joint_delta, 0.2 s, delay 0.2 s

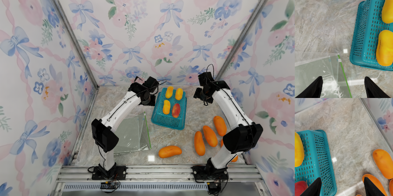R joints 9 99 102 -68 19 32, 406 -299 246, 45 -26 -86, -46 -89 3, 67. L joints -37 107 114 -73 -13 -29, 368 79 249, 45 -7 -89, -10 -99 2, 69. Camera -113 73 882, 63 0 -78, 0 -100 0

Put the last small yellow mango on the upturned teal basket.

R500500500500500500501 L515467456512497504501
